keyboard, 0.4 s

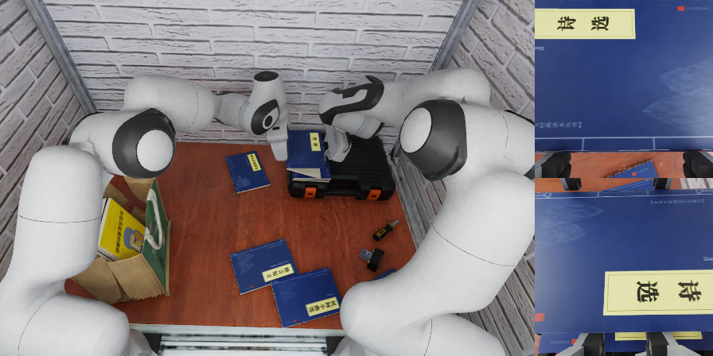R 225 737 740, -33 94 0, 1 0 100, 28. L 75 734 735, 23 97 0, -1 0 -100, 78. Camera 891, 2 78 63, 100 -3 0

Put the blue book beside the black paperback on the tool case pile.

R> d13 s1 e1 z2 L> d13
